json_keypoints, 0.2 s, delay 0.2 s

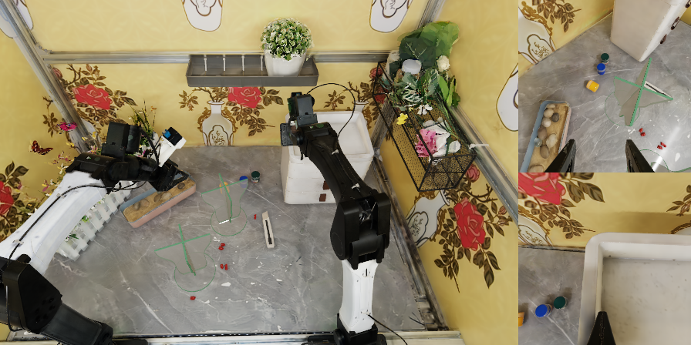R 559 -199 257, 76 1 -65, 5 -100 3, 0. L 393 131 272, 50 -54 -68, -73 -69 1, 44. Camera -138 -71 894, 64 -2 -76, -2 -100 1
{"right": {"points": [467.2, -201.2, 335.2, 558.0, -189.5, 257.0, 559.0, -209.4, 257.6]}, "left": {"points": [333.0, 195.4, 353.1, 369.5, 108.8, 271.9, 415.8, 152.6, 271.1]}}

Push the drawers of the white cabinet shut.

{"right": {"points": [472.4, -187.6, 328.9, 562.3, -172.8, 250.2, 563.6, -192.8, 250.4]}, "left": {"points": [332.8, 195.4, 353.2, 369.5, 108.8, 272.1, 415.8, 152.6, 271.4]}}
